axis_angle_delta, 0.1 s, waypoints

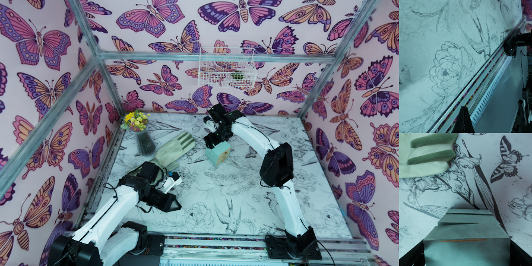R 449 -4 107, 24 21 -95, 63 -78 -1, 93. L 116 150 108, -9 -72 -69, -41 -61 68, 0. Camera -120 68 861, 64 1 -77, 2 -100 1

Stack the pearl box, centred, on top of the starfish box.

right position: 0.1 0.0 0.0; rotation: 0.51 -0.86 0.01 1.5; gripper: 9.0
left position: -0.1 0.0 0.0; rotation: 0.77 0.61 0.17 0.6
